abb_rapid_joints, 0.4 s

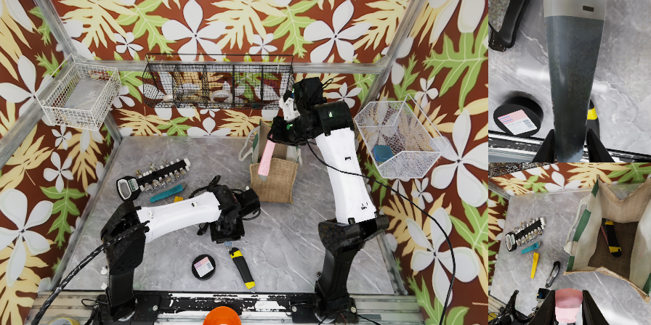R joints 15 108 139 -83 -16 17, 397 -143 364, 49 42 -77, 16 -91 -39, 24. L joints -58 112 90 -69 0 -70, 191 -1 89, -2 2 -100, 21 -98 -3, 28. Camera -120 -56 886, 63 0 -78, 1 -100 0
T_ROB_R: MoveAbsJ [14.9,108.2,139.4,-83.1,-15.9,16.8], vmax, fine, tool0;
T_ROB_R: g_MoveTo 23.8;
T_ROB_L: MoveAbsJ [-58.3,111.6,89.7,-69.3,0.4,-70.3], vmax, fine, tool0;
T_ROB_L: g_MoveTo 28.1;

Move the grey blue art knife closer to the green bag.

T_ROB_R: MoveAbsJ [10.5,110.4,143.9,-71.8,-21.8,22.9], vmax, fine, tool0;
T_ROB_R: g_MoveTo 0.0;
T_ROB_L: MoveAbsJ [-62.7,118.8,99.2,-71.5,0.6,-85.2], vmax, fine, tool0;
T_ROB_L: g_MoveTo 0.0;
